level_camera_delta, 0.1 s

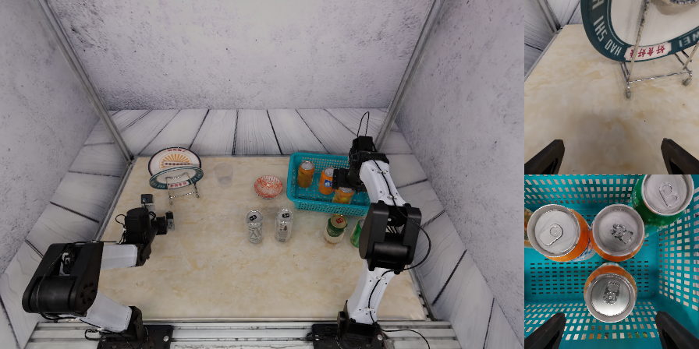R 309 737 595, 7 92 40, 99 -1 -17, 82. L -395 814 523, -13 50 86, 99 6 11, 88. Camera 884, 0 75 66, 100 1 0

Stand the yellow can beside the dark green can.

R500502501500500500501 L500500500
